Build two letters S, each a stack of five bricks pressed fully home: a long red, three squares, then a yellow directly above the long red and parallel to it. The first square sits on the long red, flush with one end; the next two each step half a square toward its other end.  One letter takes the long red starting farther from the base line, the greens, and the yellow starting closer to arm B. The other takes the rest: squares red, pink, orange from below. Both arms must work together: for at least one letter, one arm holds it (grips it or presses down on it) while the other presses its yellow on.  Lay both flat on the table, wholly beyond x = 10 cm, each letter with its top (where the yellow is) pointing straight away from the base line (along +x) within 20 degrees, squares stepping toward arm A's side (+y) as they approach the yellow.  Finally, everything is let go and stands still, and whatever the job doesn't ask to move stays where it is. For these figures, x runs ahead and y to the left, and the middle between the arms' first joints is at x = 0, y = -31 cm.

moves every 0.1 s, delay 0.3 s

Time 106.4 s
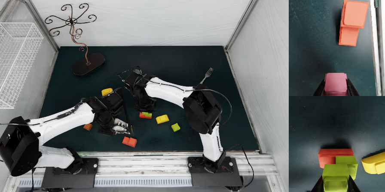C560 R497701345500600500599500486031 L458701321521598494480498402031

R501522499 L525498520497500449490
R501521499 L525496521500499449490
R501521499497501498490 L523494521503499453490
R501521499497501497490 L520492520505499457490
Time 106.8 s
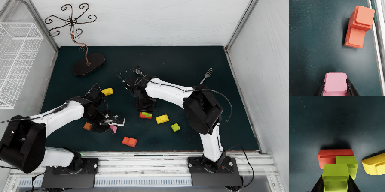C560 R497701345499600501599501486031 L459705325554583487488492401031

R501512499497501497490 L517494517507500466490
R501503499497501497490 L513498513507500473490
R501504499497500497490 L510500509508501482490
R500504500498500498490 L508502507507501487490
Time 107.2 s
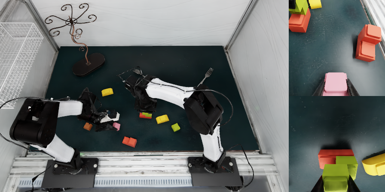C560 R497701345499600501599501486031 L463709329582556488491492401031

R500506500 L505499506506501491490
R500506500 L503498504505501494490
R500506500 L502498503504501497490
R500506500 L501498502503501497490
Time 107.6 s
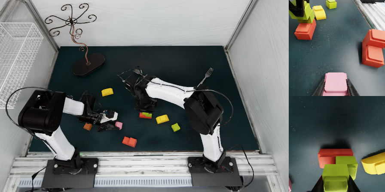C560 R497701345499600501599501486031 L465711331588547490491496401031

R500505500 L501498501502501498490
R500505500 L501498500
R500504500 L501498501
R500504500 L501498500
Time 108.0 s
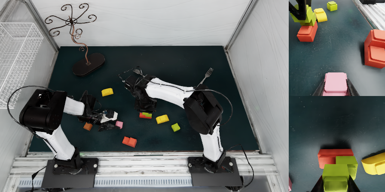C560 R497701345500600500599500486031 L465711331588546491490499401031

R500504500 L501498500
R500504500 L501498501
R501504500 L501498501
R500503500 L501498501
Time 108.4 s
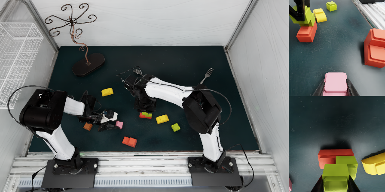C560 R497701345501600500599499486031 L465711331588546491489500401031

R500503500 L500498501
R500503500
R500503500
R501503499
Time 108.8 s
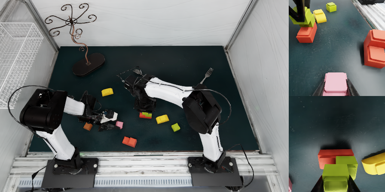C560 R497701345501600500599499486031 L465711331589545490489500401031

R501513499
R501523499
R502522499
R502521498
R500500500500500500490
R500500500
